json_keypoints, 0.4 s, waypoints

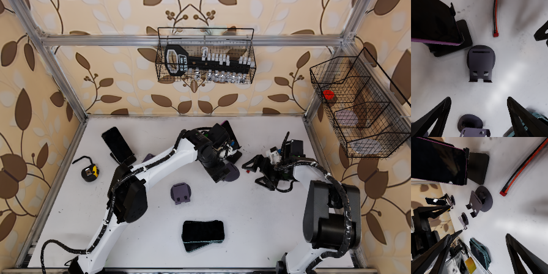R 351 -231 92, 34 68 -65, -25 -60 -76, 88. L 373 -95 94, 20 -27 -94, -83 -55 -2, 90. Camera -113 -57 884, 63 0 -78, 0 -100 0
{"right": {"points": [310.5, -312.9, 170.7, 364.3, -198.8, 133.3, 337.6, -263.9, 51.6]}, "left": {"points": [349.0, -63.5, 207.6, 326.8, -125.7, 93.4, 418.3, -65.2, 95.3]}}

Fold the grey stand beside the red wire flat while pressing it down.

{"right": {"points": [309.5, -312.9, 168.5, 363.0, -198.8, 130.3, 335.1, -264.5, 48.7]}, "left": {"points": [346.5, -57.9, 232.7, 325.6, -128.4, 123.1, 417.2, -67.0, 121.6]}}
